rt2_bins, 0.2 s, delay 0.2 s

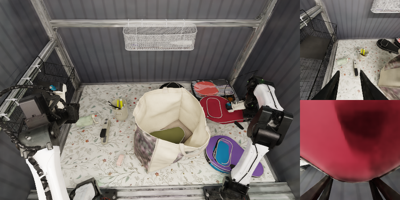R 374 -508 116, 1 -25 -97, 97 -22 6, 77. L 264 357 359, 86 0 -52, 0 -100 0, 45. Camera -137 53 865, 64 -2 -77, -2 -100 0

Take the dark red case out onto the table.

0 128 128 128 128 128 129 156 128 128 128 128 128 128 132
